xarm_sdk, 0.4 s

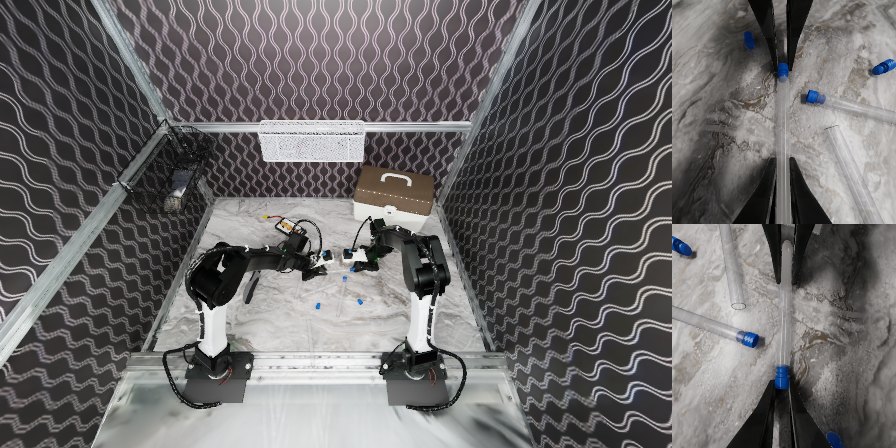R 346 -141 16, -8 55 -83, 99 15 0, 14. L 330 -11 15, 8 -70 -71, -99 -11 0, 13. Camera -135 -57 891, 63 0 -78, 0 -100 0
right.set_servo_cartesian([346.0, -141.2, 16.0, 179.9, -34.0, 98.7])
right.set_gripper_position(126)
left.set_servo_cartesian([329.9, -10.7, 14.6, -179.8, -45.1, -83.7])
left.set_gripper_position(121)

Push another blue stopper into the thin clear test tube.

right.set_servo_cartesian([345.2, -131.5, 16.0, 179.8, -33.8, 98.6])
right.set_gripper_position(0)
left.set_gripper_position(0)
